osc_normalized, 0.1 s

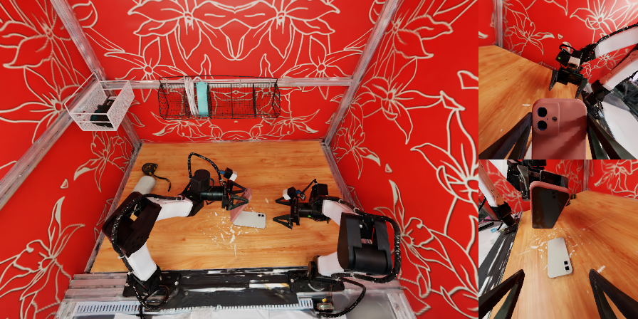R 239 -181 108, 20 92 -33, 94 -28 -20, 93. L 275 -43 169, -1 -99 -13, -92 -4 39, 74. Camera -131 -14 866, 65 -1 -76, -2 -100 0

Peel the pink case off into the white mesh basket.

[-0.009, -0.023, -0.043, -0.041, -0.072, 0.027, -0.99, -0.022, -0.028, -0.023, 0.040, -0.080, -0.045, 0.29]
